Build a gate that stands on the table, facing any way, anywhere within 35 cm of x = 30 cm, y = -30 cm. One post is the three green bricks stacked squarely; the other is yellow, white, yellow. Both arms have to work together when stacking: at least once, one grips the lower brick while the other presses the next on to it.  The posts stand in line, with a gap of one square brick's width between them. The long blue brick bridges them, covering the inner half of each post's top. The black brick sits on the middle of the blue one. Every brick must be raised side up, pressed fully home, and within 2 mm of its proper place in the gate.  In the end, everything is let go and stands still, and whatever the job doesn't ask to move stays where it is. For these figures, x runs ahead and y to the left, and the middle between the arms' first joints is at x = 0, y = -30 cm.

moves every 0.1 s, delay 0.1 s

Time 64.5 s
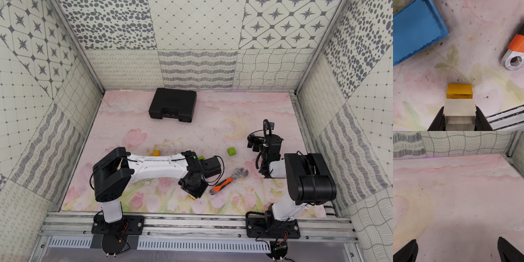C555 R573707391511542590599502487093 L492715324499600499583501445031

L499502500
L500502500
L500502500
L500502500
L500503500
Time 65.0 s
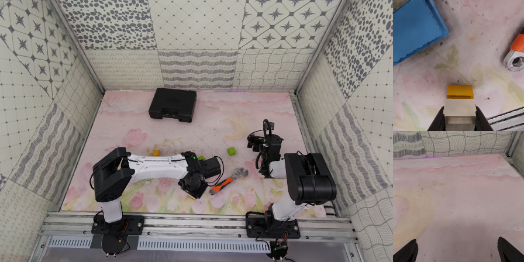C555 R573707391511542590599502487093 L492715324499600499583500445031

L500505500
L499508500
L498511499
L498513499499501502490
L498514499
L499514500498501503490
L498516499498501504490
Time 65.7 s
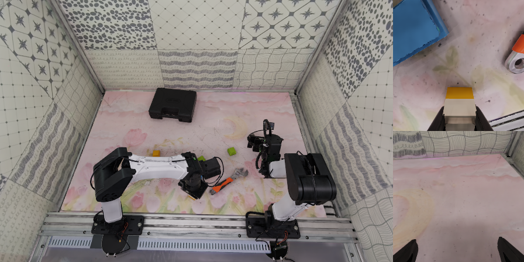C555 R573707391511542590599502487093 L492716324499600499583500444031

L498518499498501504490
L498518499498501504490
L498517499498501503490
L498517499498501503490
L498518498498501503490
L499517498498501503490
L499517498498501503490
L498517498498501503490
L498518498498501503490
L498503499499501502490
L499489499500501500490
L491477513500503500490
L483464529500504500490
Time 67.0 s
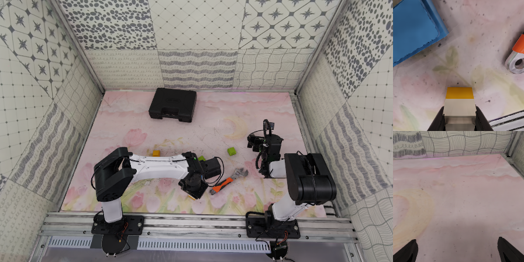C555 R573707391511542590599502487093 L491716324498600499582501443031

L479463540500504499490
L478466543501505498490
L478473538501507498490
L485479523501507498490
L487482525501507497490
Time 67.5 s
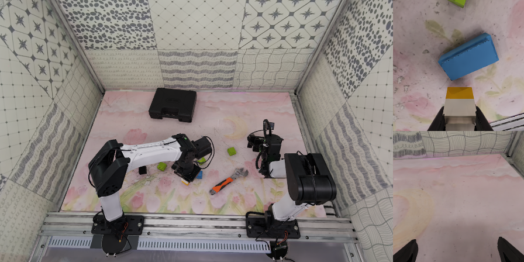C555 R573707391511542590599502487093 L483710341497600498582501443031

L486484530501507497490
L484485537501507497490
L488486530501506497490
L488494527501507498490
L488500526500507499490
